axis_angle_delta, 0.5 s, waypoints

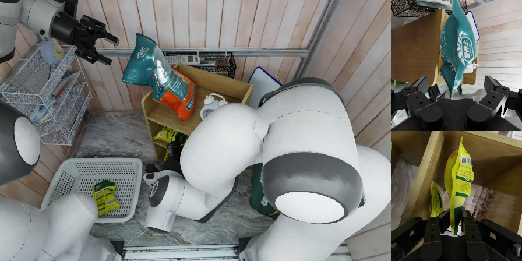R 359 4 230, 99 -15 -7, 11 26 96, 14. L 474 193 542, -2 -84 -55, -18 -53 83, 85. Camera -120 -48 890, 63 -2 -78, -2 -100 0

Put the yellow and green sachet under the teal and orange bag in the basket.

right position: -6.6 0.9 1.6; rotation: 0.06 -0.97 -0.22 0.7; gripper: 0.0
left position: 0.0 0.0 0.0
